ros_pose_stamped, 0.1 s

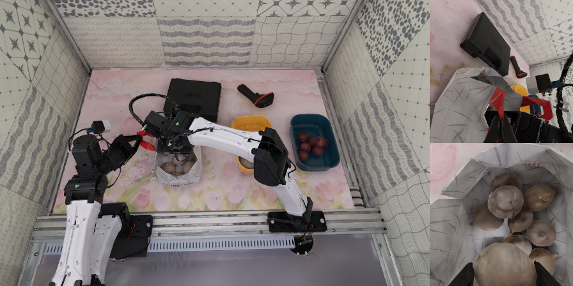R 244 126 133, 35 18 -92, 3 -98 -18, 61. L 229 230 217, 79 -48 -37, 4 -57 82, 4. Camera -188 4 925, 49 -3 -87, -3 -100 1
right_pose: {position: {x: 0.2437, y: 0.1257, z: 0.1329}, orientation: {x: -0.980, y: 0.000, z: -0.177, w: 0.092}}
right_gripper: {position: 0.0606}
left_pose: {position: {x: 0.2289, y: 0.2296, z: 0.2171}, orientation: {x: 0.798, y: 0.222, z: 0.385, w: 0.407}}
left_gripper: {position: 0.0037}

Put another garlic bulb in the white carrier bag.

right_pose: {position: {x: 0.2478, y: 0.1305, z: 0.1327}, orientation: {x: -0.978, y: 0.001, z: -0.182, w: 0.101}}
right_gripper: {position: 0.0687}
left_pose: {position: {x: 0.2289, y: 0.2295, z: 0.2172}, orientation: {x: 0.798, y: 0.222, z: 0.385, w: 0.407}}
left_gripper: {position: 0.0002}
